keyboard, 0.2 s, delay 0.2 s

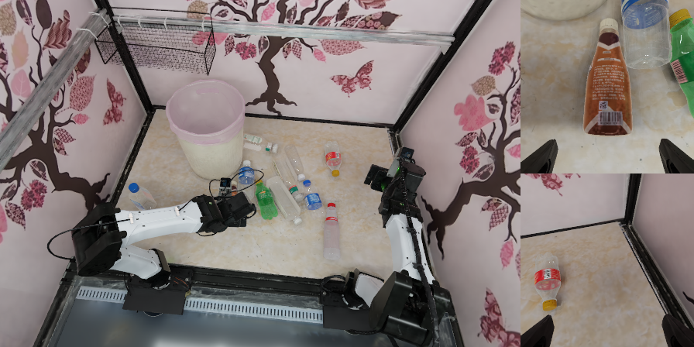R 426 727 470, 29 49 82, 94 0 -33, 89. L -96 841 377, 2 85 52, 100 0 -3, 86. Camera 935, 1 84 54, 100 -2 0

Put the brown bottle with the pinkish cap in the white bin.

L> f10 w4
